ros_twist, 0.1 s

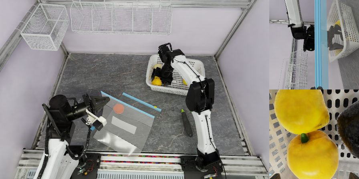R 452 -107 73, 2 23 -97, -25 -94 -22, 79. L 217 160 266, 49 -87 -8, -9 4 -99, 3. Camera -87 29 845, 53 1 -85, 3 -100 0

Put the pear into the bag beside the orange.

right_twist: {linear: {x: 0.005, y: 0.017, z: -0.054}, angular: {x: -0.01, y: 0.02, z: 0.00}}
right_gripper: {position: 0.079}
left_twist: {linear: {x: 0.000, y: 0.000, z: 0.000}, angular: {x: 0.00, y: 0.00, z: 0.00}}
left_gripper: {position: 0.000}
